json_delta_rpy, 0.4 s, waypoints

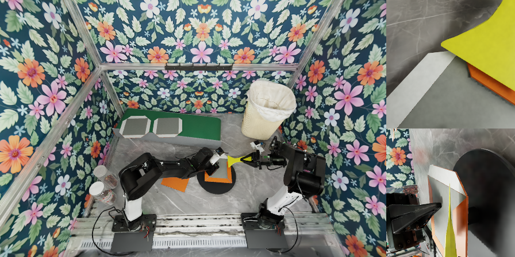R 270 -243 122, 22 88 -42, -6 -41 -91, 7. L 271 -106 89, 40 -68 -61, -86 -51 0, 0. Camera -146 42 898, 64 -2 -77, -2 -100 1

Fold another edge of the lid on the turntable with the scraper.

{"right": {"position": {"x": 3.9, "y": -4.1, "z": -4.0}, "rotation": {"roll": -3.8, "pitch": -3.2, "yaw": -0.6}, "grip": 0.00}, "left": {"position": {"x": 4.8, "y": -10.1, "z": 25.0}, "rotation": {"roll": -5.4, "pitch": -3.1, "yaw": 0.5}}}
